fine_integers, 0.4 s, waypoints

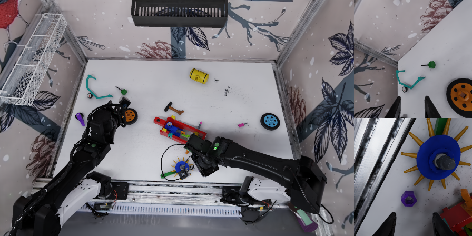R 103 -102 74, 3 15 -99, 85 52 11, 46. L 319 270 192, 94 12 -31, -14 -69 -70, 28. Camera -100 -22 908, 45 3 -89, 4 -100 -1
10273,-10241,7386,-15022,-26944,-2292,4642,31905,26986,19186,-20471,7555,-13970,2838

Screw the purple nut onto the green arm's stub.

10533,-11509,5512,-8864,-30147,65,4604,31910,26977,19206,-20465,7546,-13991,2820
